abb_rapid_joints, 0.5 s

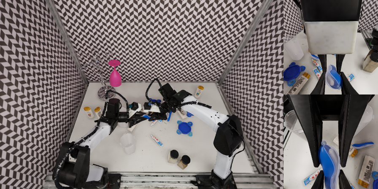R joints 36 110 96 -53 -39 -56, 294 44 177, -13 69 -71, 98 18 0, 22. L joints -15 78 43 6 62 27, 287 78 202, 17 -96 -23, -98 -18 2, 26. Camera -112 75 887, 63 2 -78, 1 -100 -2
T_ROB_R: MoveAbsJ [36.5,109.7,96.2,-52.8,-38.9,-55.7], vmax, fine, tool0;
T_ROB_R: g_MoveTo 21.8;
T_ROB_L: MoveAbsJ [-14.7,78.2,42.8,5.6,62.5,26.7], vmax, fine, tool0;
T_ROB_L: g_MoveTo 26.0;

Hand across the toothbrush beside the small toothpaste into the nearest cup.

T_ROB_R: MoveAbsJ [36.2,109.2,96.1,-54.7,-39.3,-56.4], vmax, fine, tool0;
T_ROB_R: g_MoveTo 36.6;
T_ROB_L: MoveAbsJ [-14.7,78.1,42.7,6.3,61.9,26.3], vmax, fine, tool0;
T_ROB_L: g_MoveTo 15.9;
